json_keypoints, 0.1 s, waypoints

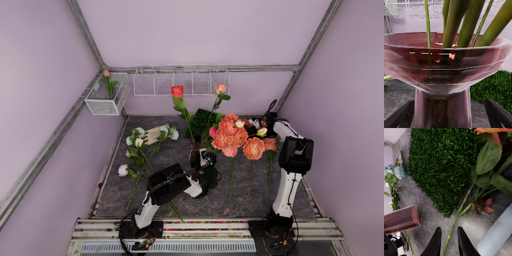R 479 -262 87, 25 71 -66, 7 -69 -72, 22. L 337 20 137, 96 27 1, 26 -96 4, 91. Camera -121 60 878, 65 0 -76, 0 -100 -1
{"right": {"points": [449.2, -347.3, 165.7, 477.7, -247.5, 101.9, 480.7, -276.8, 71.5]}, "left": {"points": [221.3, -11.8, 136.7, 351.7, -33.3, 139.3, 322.3, 73.4, 135.4]}}

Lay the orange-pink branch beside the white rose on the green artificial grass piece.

{"right": {"points": [439.2, -333.8, 176.5, 476.4, -231.0, 122.6, 488.8, -259.7, 93.3]}, "left": {"points": [224.9, -8.2, 128.9, 355.0, -30.4, 125.6, 326.6, 76.0, 129.3]}}
